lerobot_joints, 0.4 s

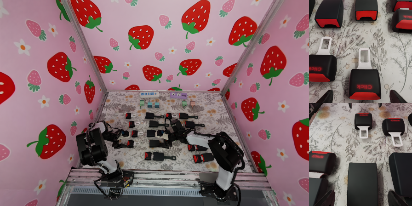R joints 43 110 58 2 -44 -39, 233 75 60, -14 83 -55, 99 16 -2, 67. L joints 30 92 46 -63 42 118, 208 295 57, 13 -70 -70, -99 -17 -2, 72. Camera -108 49 903, 62 9 -78, 13 -99 -1
{"right_j1.pos": 43.5, "right_j2.pos": 109.8, "right_j3.pos": 57.6, "right_j4.pos": 2.1, "right_j5.pos": -44.5, "right_j6.pos": -38.5, "right_grip.pos": 70, "left_j1.pos": 29.8, "left_j2.pos": 92.1, "left_j3.pos": 45.8, "left_j4.pos": -62.7, "left_j5.pos": 41.9, "left_j6.pos": 118.3, "left_grip.pos": 75}

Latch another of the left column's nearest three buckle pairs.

{"right_j1.pos": 43.4, "right_j2.pos": 110.0, "right_j3.pos": 57.6, "right_j4.pos": 2.5, "right_j5.pos": -44.5, "right_j6.pos": -38.7, "right_grip.pos": 69, "left_j1.pos": 29.4, "left_j2.pos": 92.0, "left_j3.pos": 45.4, "left_j4.pos": -63.6, "left_j5.pos": 41.9, "left_j6.pos": 118.0, "left_grip.pos": 74}
